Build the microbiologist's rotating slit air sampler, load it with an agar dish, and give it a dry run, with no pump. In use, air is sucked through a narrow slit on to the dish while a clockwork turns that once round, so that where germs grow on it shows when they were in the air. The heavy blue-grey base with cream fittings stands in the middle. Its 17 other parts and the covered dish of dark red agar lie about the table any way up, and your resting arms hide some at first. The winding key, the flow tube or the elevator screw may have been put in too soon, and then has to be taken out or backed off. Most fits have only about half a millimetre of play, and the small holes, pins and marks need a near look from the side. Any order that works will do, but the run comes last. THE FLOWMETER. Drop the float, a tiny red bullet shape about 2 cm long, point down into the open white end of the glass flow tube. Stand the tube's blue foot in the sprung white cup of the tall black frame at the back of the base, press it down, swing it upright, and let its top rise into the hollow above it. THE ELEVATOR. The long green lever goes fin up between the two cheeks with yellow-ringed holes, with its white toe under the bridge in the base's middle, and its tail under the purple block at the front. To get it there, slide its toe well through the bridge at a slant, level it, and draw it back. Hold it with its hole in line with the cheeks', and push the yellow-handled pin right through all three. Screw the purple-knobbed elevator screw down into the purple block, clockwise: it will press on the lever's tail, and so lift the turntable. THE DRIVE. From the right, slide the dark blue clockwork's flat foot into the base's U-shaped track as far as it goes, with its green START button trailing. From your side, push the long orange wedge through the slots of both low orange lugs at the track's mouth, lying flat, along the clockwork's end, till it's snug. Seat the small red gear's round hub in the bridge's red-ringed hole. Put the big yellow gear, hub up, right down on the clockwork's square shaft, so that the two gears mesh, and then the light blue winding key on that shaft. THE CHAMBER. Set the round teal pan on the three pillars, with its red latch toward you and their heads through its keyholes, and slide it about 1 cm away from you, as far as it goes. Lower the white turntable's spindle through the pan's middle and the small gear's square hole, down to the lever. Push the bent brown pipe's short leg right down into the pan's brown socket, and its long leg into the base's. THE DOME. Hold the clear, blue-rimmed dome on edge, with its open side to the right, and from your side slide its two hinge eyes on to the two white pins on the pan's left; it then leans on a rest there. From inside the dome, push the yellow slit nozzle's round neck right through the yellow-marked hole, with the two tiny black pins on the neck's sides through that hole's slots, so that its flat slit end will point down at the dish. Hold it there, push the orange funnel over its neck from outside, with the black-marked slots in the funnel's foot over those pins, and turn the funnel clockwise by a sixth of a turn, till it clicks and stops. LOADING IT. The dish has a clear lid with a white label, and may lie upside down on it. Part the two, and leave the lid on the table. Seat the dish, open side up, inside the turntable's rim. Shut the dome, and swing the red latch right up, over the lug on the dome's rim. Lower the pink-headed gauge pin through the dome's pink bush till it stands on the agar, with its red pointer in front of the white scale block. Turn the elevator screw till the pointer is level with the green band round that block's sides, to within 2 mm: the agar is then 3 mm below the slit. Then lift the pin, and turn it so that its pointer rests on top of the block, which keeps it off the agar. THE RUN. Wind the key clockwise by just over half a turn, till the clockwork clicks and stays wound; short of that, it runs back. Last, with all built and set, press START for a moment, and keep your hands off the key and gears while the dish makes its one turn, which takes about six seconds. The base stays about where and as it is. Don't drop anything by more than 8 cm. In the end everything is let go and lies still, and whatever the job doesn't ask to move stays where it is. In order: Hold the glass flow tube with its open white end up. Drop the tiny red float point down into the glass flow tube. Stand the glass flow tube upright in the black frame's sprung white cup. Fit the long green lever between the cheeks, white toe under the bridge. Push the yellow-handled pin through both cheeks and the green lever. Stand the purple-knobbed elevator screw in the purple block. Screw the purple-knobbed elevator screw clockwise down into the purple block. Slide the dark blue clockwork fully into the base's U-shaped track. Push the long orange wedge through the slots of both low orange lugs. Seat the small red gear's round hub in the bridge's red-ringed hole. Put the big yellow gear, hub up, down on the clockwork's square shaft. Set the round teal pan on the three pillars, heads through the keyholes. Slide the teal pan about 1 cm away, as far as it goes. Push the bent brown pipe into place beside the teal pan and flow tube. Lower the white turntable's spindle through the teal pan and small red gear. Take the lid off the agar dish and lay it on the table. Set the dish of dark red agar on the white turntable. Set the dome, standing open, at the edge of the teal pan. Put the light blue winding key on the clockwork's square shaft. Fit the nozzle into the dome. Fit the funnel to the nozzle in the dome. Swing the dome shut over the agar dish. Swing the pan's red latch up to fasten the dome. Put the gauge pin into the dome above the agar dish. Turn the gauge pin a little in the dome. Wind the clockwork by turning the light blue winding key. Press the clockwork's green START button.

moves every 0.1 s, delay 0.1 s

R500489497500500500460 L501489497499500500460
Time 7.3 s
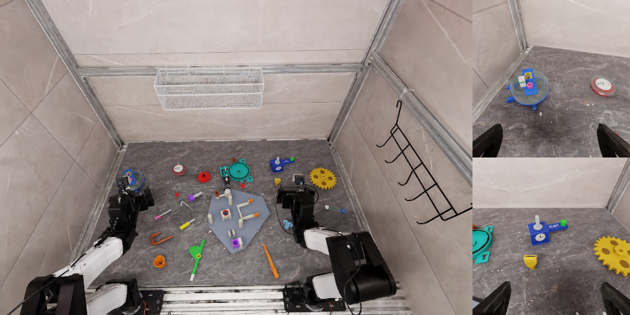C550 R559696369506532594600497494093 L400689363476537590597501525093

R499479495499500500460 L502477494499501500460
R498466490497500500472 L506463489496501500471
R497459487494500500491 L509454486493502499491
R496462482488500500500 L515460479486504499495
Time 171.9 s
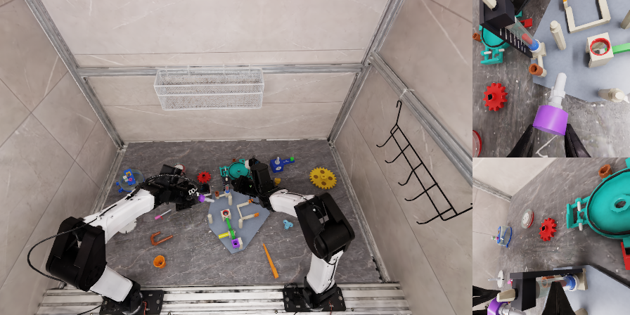C550 R497700378433551555567573514000 L463698356548582532511530405028

R503499497 L508481470508526527490
R502498499 L507483471509525527490
R501499500 L506484471509525527490
R502499500 L507485472509525527490
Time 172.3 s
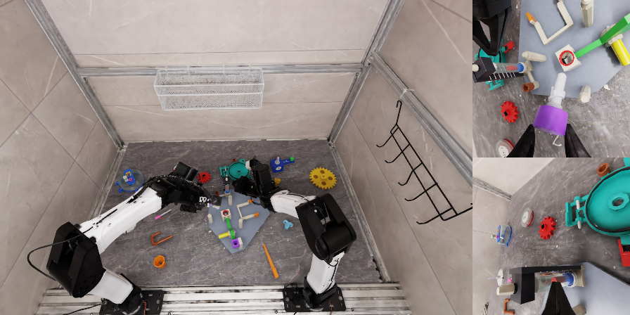C550 R497700377433551554567573514000 L471690348537588529477539411028

R502499499 L507485474510525526490
R503499499 L506489475510525527490
R504498499 L505495476509525529490
R504498500 L506499476510527533490
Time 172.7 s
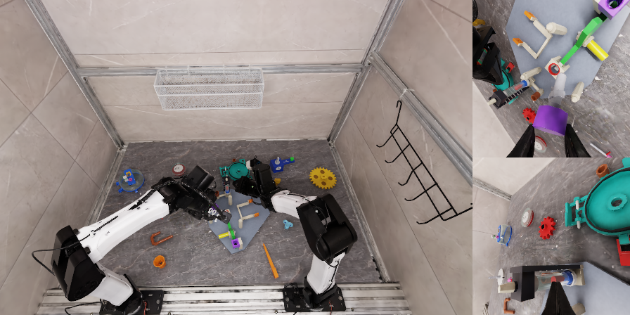C550 R498700377433551554567573514000 L478682340527591533447542427028

R504499500 L508501476512529536490
R503499499 L512504473513532537490
R503499498 L515504472514533538490
R504498498 L520507473515533536490
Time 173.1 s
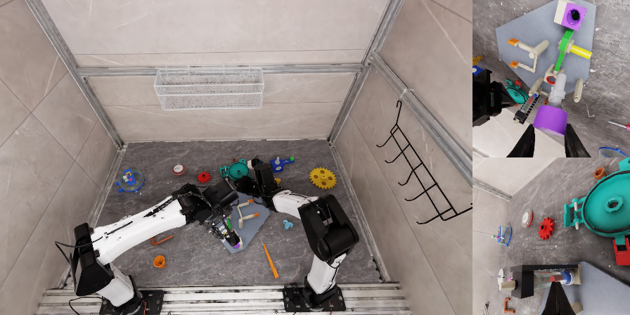C550 R499699377433551554567573514000 L487680331513591538417531454028

R505498499 L524509474516533535490
R505498499 L523523477513527526490
R505499499 L522535480509520519490
R506499496501497499500 L505538489505511515490
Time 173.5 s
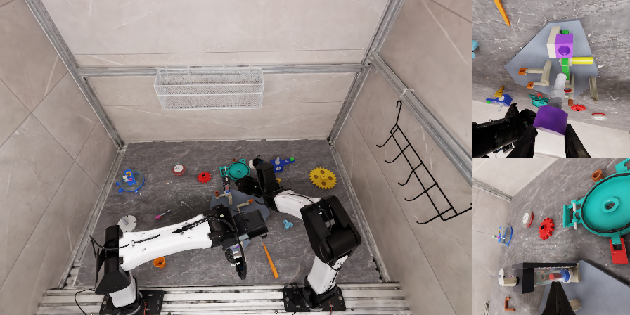C550 R501698376433551555567573514000 L500683319506588548401513489028

R507499494502496497500 L492539497503505514490
R515500482510486490540 L486528503502502511490
R522500471517476483540 L488517503502501508490
R535497461524470479524 L491511503502501507490
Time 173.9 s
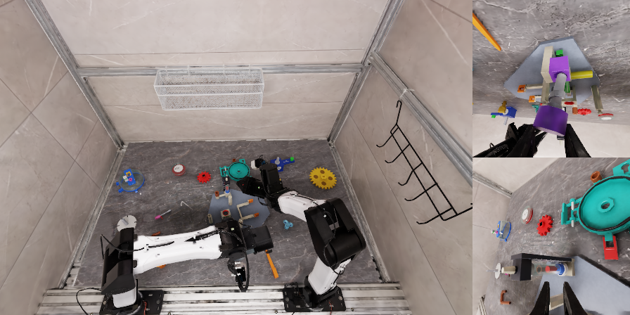C550 R505698373432552553570568522027 L501691317502587549400505495028

R542494456529468479500 L492509503502501506490
R545493452531468481500 L491509503501501507490
R544494451532469483500 L490510502501501507490
R541495453531471485500 L491509502501500507490
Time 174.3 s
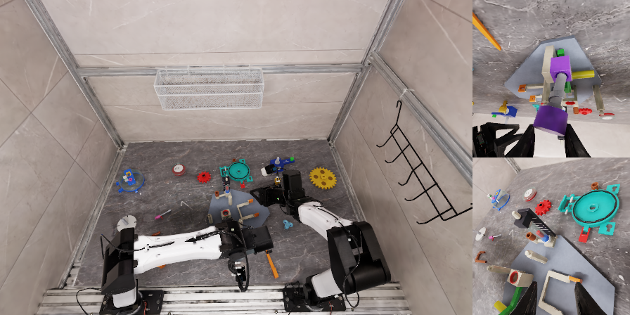C550 R521694362430551550571543556039 L501692317502587550400505496028

R538496454531473487500 L493507502501500505490
R535497461527478489500 L494506500500500504490
R533498466523483492500 L495505498498500503490
R525499476516490495500 L495504498498500503490
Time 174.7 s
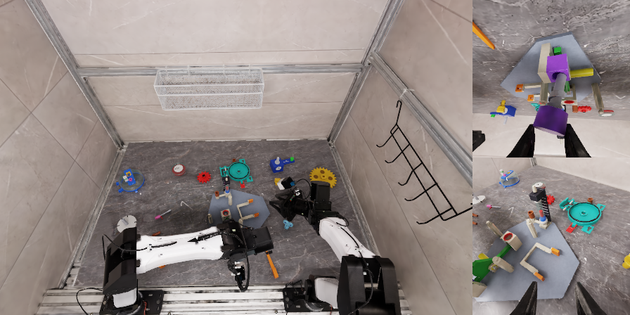C550 R538691351428545553563511577039 L500693318501585552400503496028

R519501483510495498500 L494504498498500503490
R507502489504496500500 L494503498498500503490
R500502493500496501500 L494503498498500503490
R496503494498496502500 L494503498498500503490
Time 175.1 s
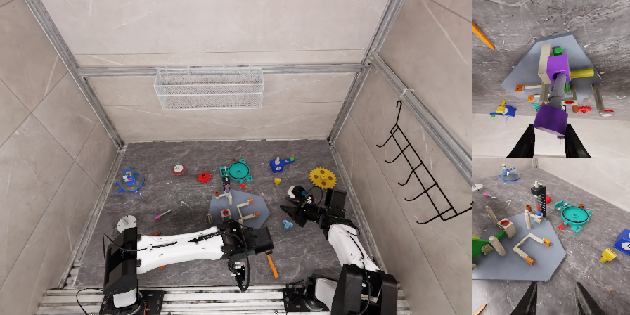C550 R545690347429542556561497579039 L500693318501585552400503496028

R496502496497497503500 L495503498498500503490
R496502497497498503500 L494503498498500503490
R497502497497499503500 L494502498499500503490
R498502498497499503500 L494502498499500503490
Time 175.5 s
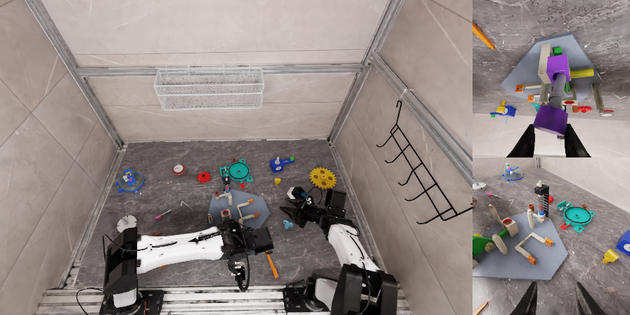C550 R545690346428542555559496581039 L500693318501585552400503496028

R498502499497499502500 L495502498499500503490
R499502500 L495502499499500503490
L495502499499500503490
R500498501 L495502499
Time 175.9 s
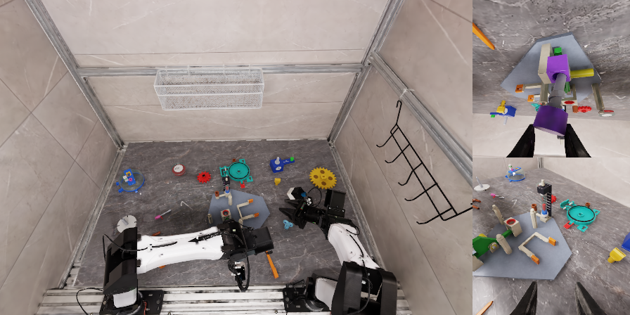C550 R544691345426542553558500581039 L500693318501585552400503496028

R500497502 L495502499
R500497502 L495502499
R500497502 L495502499
R500498502 L495502499
L495502498
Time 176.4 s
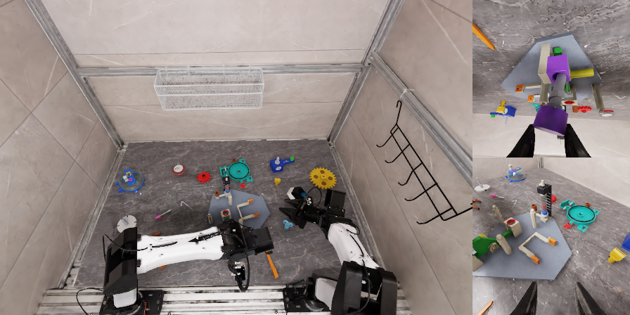C550 R544690346426542553558500581039 L500693318501586552400503496028

L495502498
L495502499
L494503499499500503505
L494504499
L494505499499500503507
L494506499
